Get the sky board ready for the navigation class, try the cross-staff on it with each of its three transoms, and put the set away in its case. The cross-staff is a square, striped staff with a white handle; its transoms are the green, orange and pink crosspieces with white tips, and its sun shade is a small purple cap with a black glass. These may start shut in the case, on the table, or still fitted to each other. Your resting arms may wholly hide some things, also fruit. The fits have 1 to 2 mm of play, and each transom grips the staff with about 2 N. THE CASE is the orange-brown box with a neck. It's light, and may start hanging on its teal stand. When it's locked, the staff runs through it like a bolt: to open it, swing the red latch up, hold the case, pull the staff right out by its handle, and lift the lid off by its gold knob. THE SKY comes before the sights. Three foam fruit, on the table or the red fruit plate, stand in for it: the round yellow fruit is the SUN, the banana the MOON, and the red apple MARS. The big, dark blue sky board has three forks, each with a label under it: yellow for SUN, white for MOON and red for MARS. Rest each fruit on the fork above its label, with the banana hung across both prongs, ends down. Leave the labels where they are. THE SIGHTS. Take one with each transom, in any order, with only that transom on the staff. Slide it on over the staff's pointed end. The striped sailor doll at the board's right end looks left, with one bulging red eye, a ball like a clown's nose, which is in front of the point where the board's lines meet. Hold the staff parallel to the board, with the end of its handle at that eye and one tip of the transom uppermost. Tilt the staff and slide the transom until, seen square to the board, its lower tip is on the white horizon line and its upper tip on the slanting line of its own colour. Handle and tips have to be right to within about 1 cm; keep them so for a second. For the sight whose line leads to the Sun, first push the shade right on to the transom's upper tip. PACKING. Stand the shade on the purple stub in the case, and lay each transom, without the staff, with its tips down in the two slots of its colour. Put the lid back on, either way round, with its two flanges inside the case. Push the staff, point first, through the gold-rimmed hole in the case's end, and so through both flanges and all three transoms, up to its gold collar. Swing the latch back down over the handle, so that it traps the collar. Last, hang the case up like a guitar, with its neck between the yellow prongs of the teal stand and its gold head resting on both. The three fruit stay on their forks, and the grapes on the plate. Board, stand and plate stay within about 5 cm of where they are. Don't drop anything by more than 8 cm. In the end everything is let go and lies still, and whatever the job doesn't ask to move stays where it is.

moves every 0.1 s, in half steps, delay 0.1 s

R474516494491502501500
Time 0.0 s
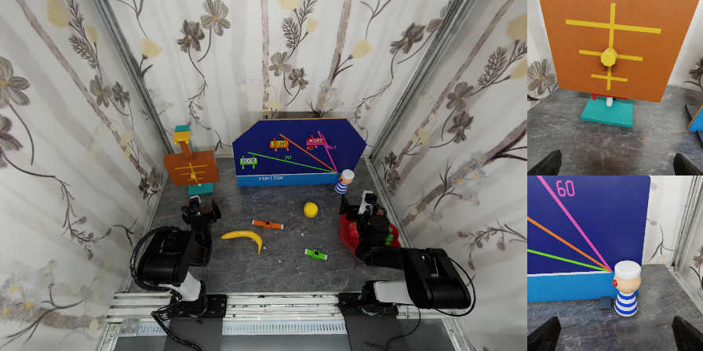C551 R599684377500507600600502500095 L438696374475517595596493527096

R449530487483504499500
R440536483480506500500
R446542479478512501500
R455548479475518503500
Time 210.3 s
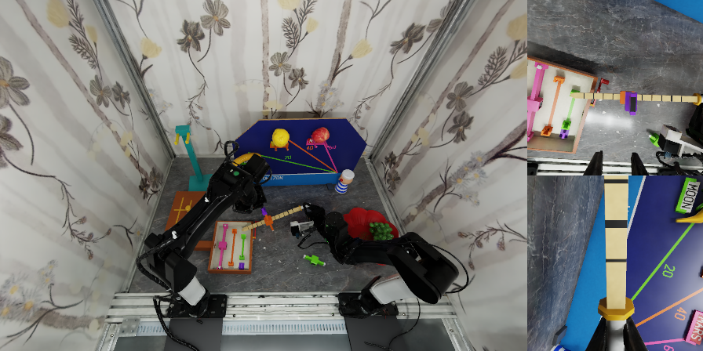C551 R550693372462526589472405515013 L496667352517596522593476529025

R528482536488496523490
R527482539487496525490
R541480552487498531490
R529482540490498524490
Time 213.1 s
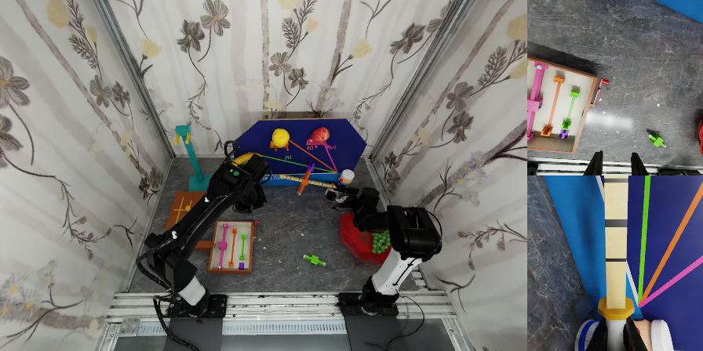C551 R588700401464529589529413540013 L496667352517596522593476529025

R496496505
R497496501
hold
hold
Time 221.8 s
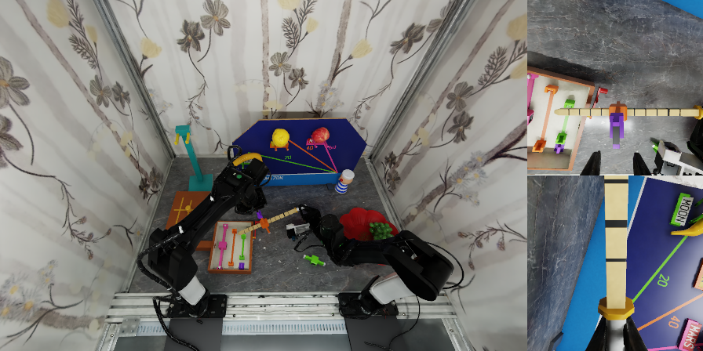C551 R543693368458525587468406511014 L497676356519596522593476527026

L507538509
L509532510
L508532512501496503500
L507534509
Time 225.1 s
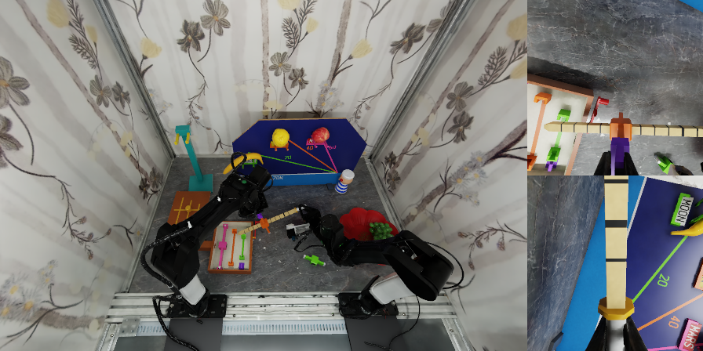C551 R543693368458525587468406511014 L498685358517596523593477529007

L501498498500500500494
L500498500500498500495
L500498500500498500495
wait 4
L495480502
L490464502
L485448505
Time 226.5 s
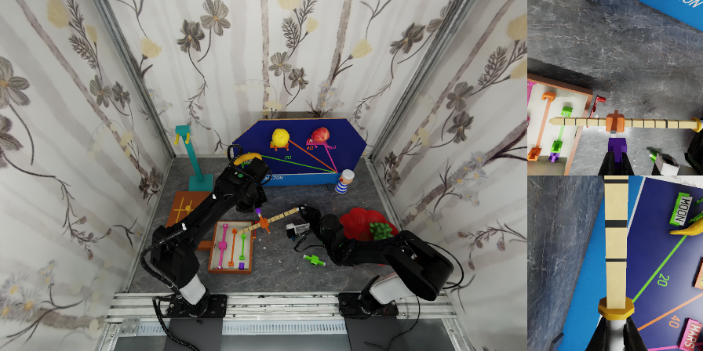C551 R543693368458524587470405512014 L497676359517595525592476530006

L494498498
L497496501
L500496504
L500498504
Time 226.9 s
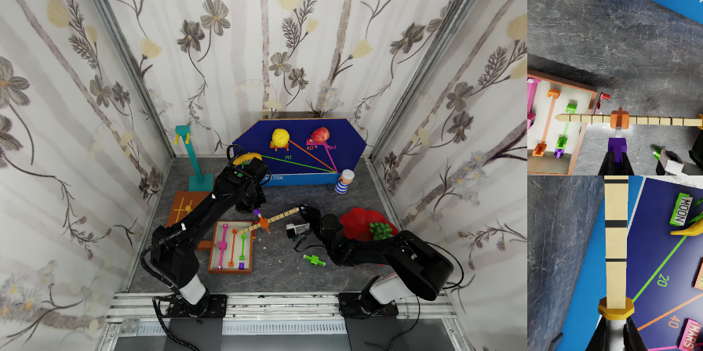C551 R543693368458524587469406511014 L496676358516596523593477529006

hold
hold
hold
hold
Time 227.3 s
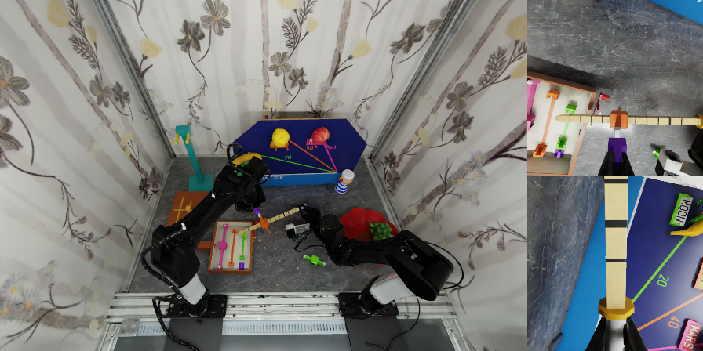C551 R543693368458524587469406511014 L496676359517596522593477529006

L492492473502504505495
L482486445504510512495
L472478421504514517495
L473478430505512515495
L469498429506512516495
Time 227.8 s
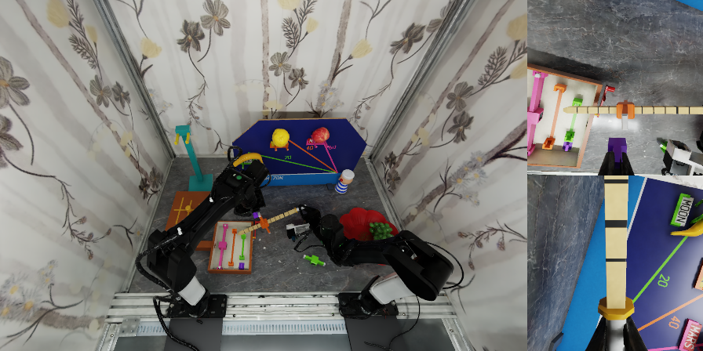C551 R543693368458525587468406511014 L495674353515596522595480525006

L465524429507512518495
L461542417506514522495
L474524443509510515495
L477528456514510512495
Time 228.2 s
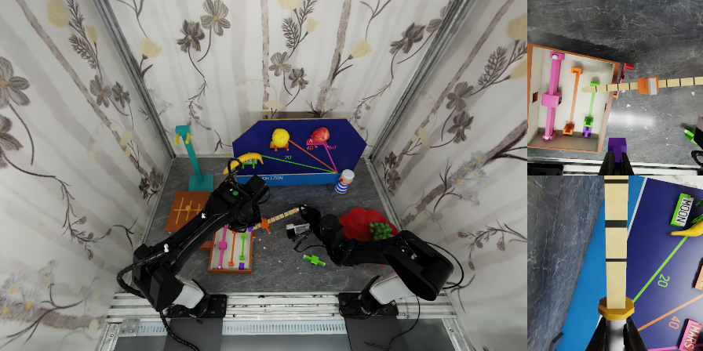C551 R543693368458525587468406511014 L490678338508598521598489516006

L478542458514508512495
L474560443514510514495
L481542462513506510495
L485542470517504507495
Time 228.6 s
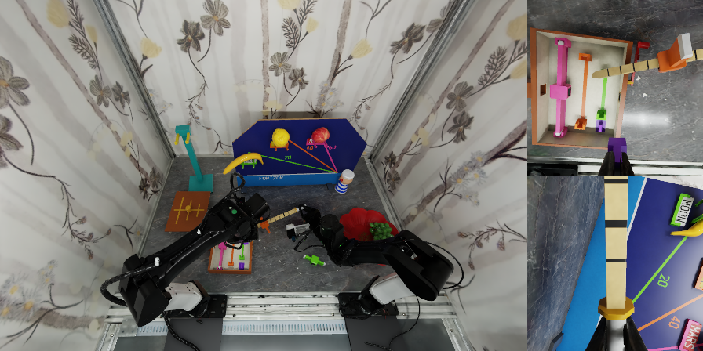C551 R543693368458525587468406511014 L487686329503597522600495507006

L485550474517502505495
L481566464517504507495
L483552473515500506495
L489542485516498503495
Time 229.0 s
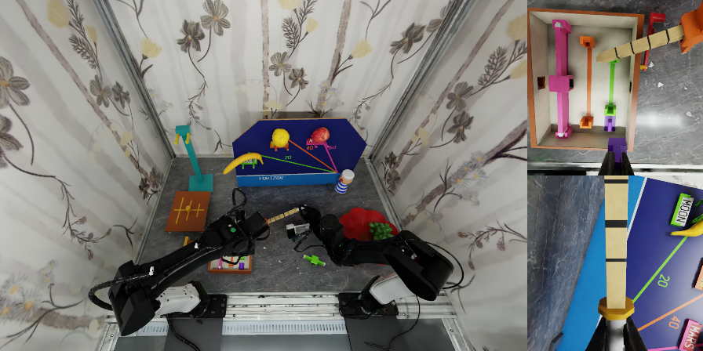C551 R543693368458525587468406511014 L484693323501597525600499502006

L494536493514498502495
L490538492513498501495
L490534492513498501495
L492528494513498501495
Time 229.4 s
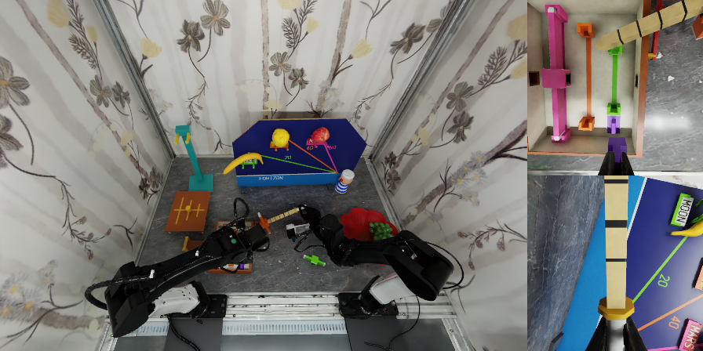C551 R543693368458525587468406511014 L483700320500596528600500500006

L493522495511496500495
L492518499511496500495
L492518499510496502495
L491520496510496502495
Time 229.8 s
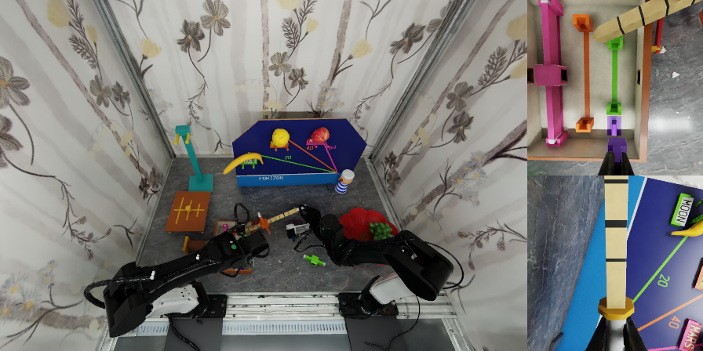C551 R543693368458525587468406511014 L483703319500596529600501499006

L489520495510496502495
L488516497508496501495
L489510500508496501495
L492504503508496501495
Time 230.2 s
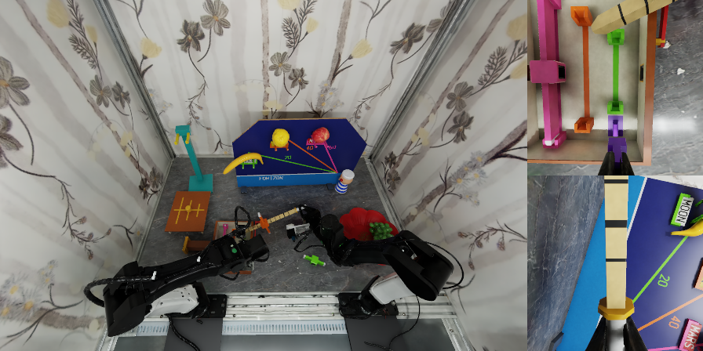C551 R543693368458525587468406511014 L483705318500595530600501498006

L492504503508496501495
L490504502508496501495
L490506502506496502495
L490504502506496502495
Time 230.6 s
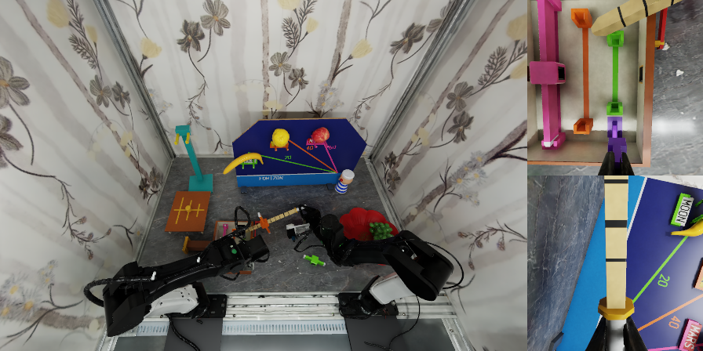C551 R543693368458525587468406511014 L483706318499595532600501499006

L495502502
hold
hold
hold
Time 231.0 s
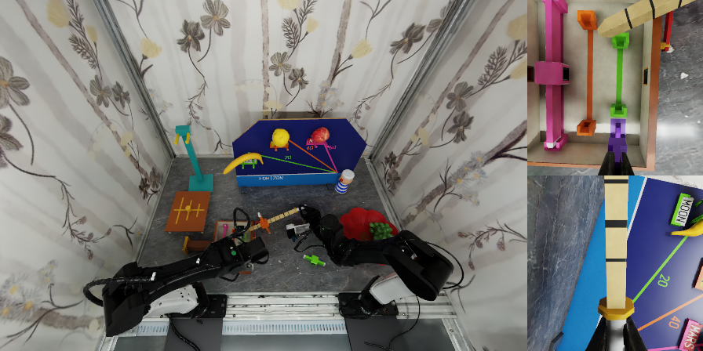C551 R543693368458525587468406511014 L482706318498594533600502500006

hold
hold
L498512499
L500522500
L500528500500502500495
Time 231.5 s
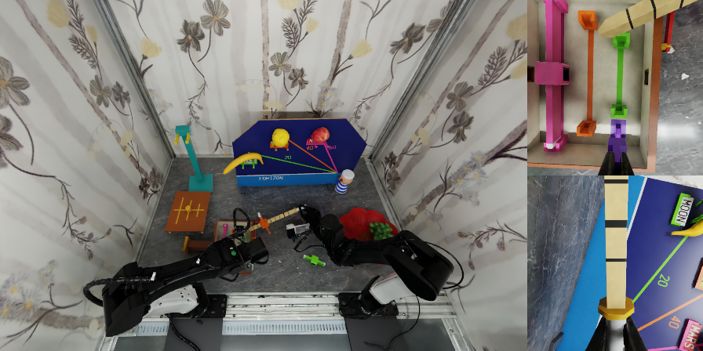C551 R543693368458525587468406511014 L482707318498594534600502501006

L504518502
L506516502
L507514503
L504520502
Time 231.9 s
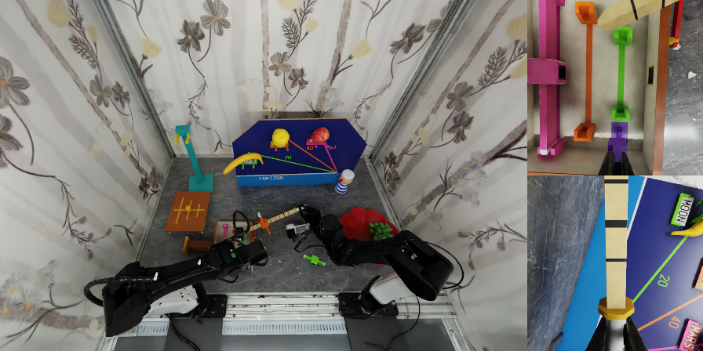C551 R543693368458525587468406511014 L482710318499594534600501501006

L504522502502502501495
L504522502
L504514502
L505508504
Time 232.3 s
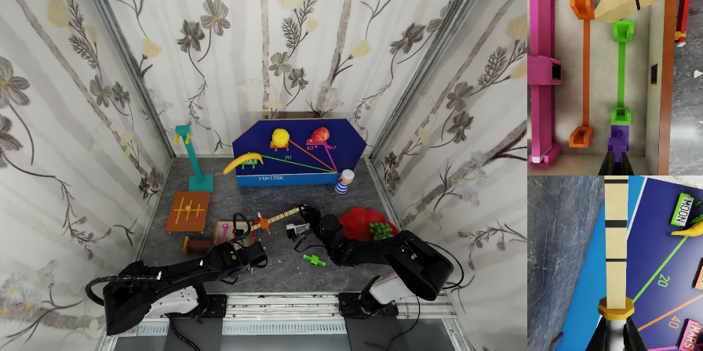C551 R543693368458525587468406511014 L482713318499594535600501500006

L503504503
L502504501
L500504500
L500504500
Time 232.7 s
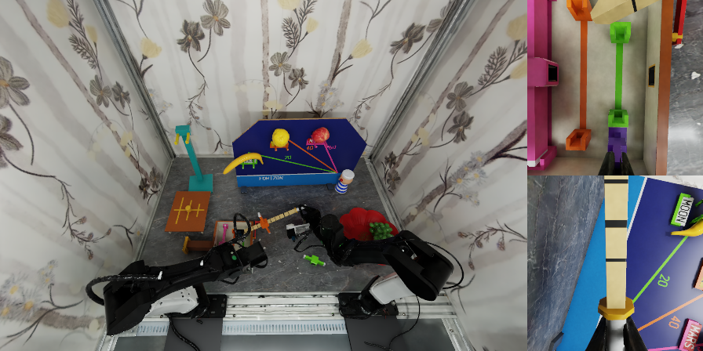C551 R543693368458525587468406512014 L482713318500594535600501500006

hold
hold
hold
hold
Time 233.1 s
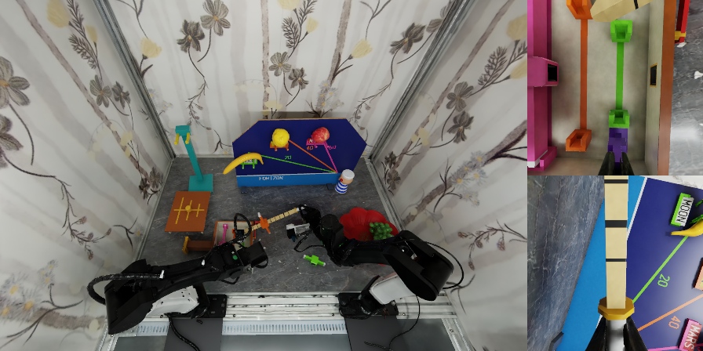C551 R543693368458525587468406512014 L482713318499594535600501500006

hold
L503504499498502499495
L503508497
L503510497
L502512496
L502510494
L502510494
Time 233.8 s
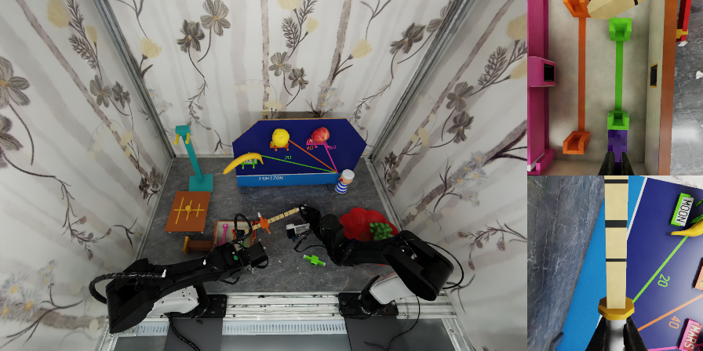C551 R543693368458525587468406512014 L482715318499594535600501500006

L499506493
L494504493
L497504492
L500502489
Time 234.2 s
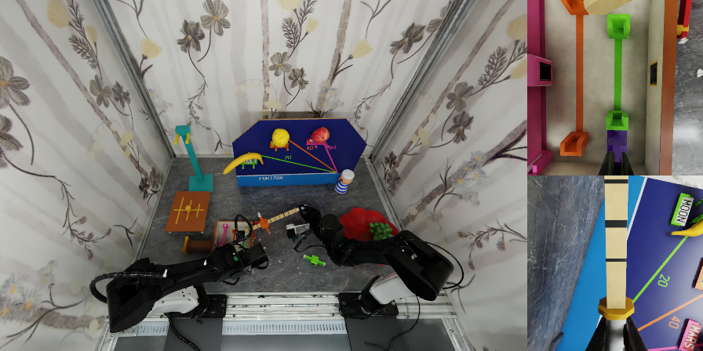C551 R543693368458525587468406512014 L483715318499594535600501499006

L505502493
L508502497
L504502502
L501502503
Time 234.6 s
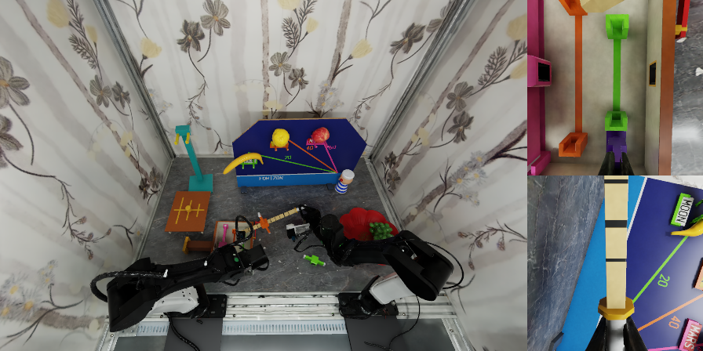C551 R543693368458525587468406512014 L483716318498594535600502498006

L497500503
L493498501
L494500498
L497502492
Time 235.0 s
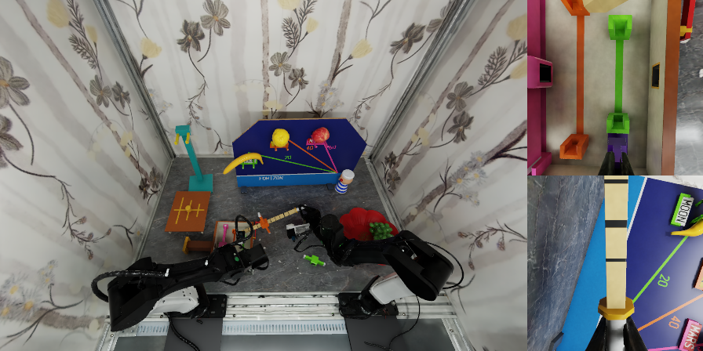C551 R543693368458525587468406512014 L482716318498594535600502499006

L504504491
L510504491
L506506496
L500508500
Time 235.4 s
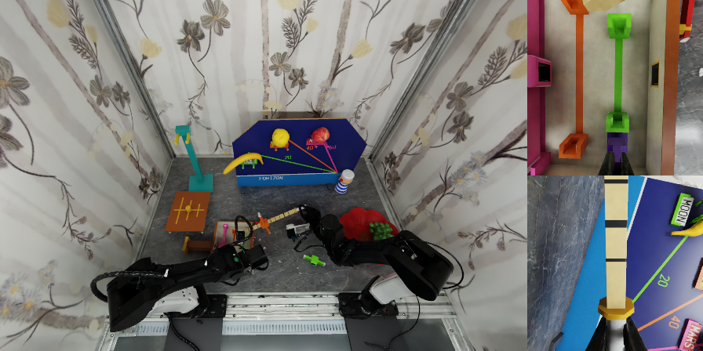C551 R543693368458525587468406512014 L482716318498594535600502499006

L500506504
L501508503
L502506501
L502504501
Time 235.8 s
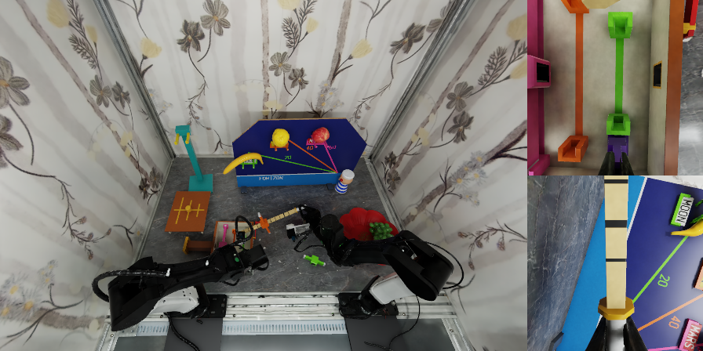C551 R543693368458525587468406512014 L482717318499594535600502499006

hold
hold
hold
hold
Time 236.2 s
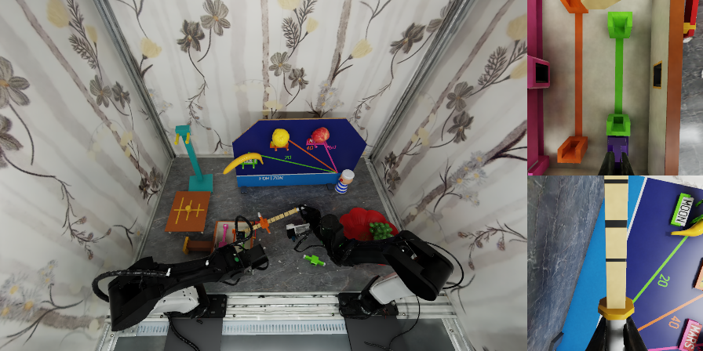C551 R543693368458525587468406512014 L483717318499594535600502499006

L502502496
hold
hold
hold
hold
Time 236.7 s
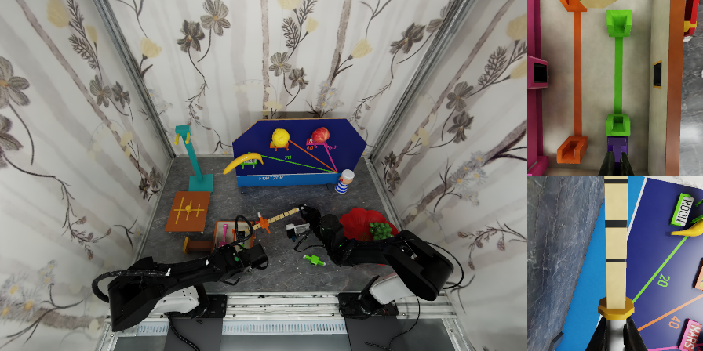C551 R543693368458525587468406512014 L483717318499594534600501499006

hold
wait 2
R494498489487508501490
R488496478472514504490
R482492471463518506490 L500500500500502500520
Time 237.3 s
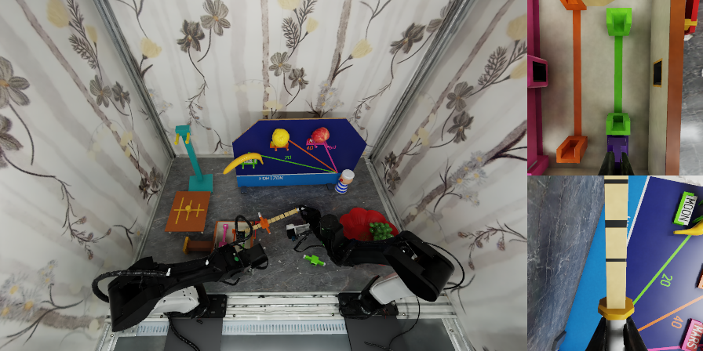C551 R543694368460527587469406515014 L483717318499594534600501499006

R483492469458522508490 L500500500500502500520
R492512466451526503490 L500500500500502500515
R499532461446528499490
R502536460446526499490 L498472490
